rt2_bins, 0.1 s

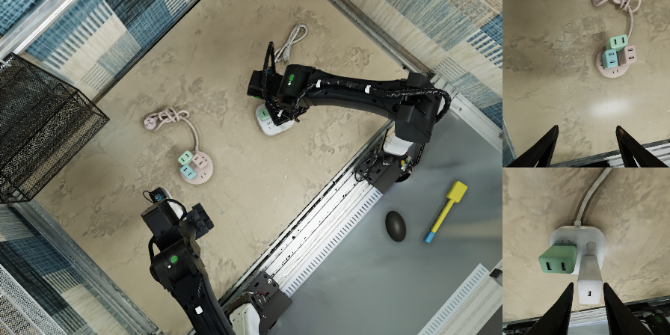R 300 -166 92, -1 -1 -100, -35 -94 1, 39. L 288 230 166, 24 -7 -97, -25 -97 0, 77. Camera 212 63 1011, 6 -6 -100, -73 -68 0

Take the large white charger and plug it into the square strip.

0 127 128 137 128 128 128 148 128 128 128 128 128 128 34
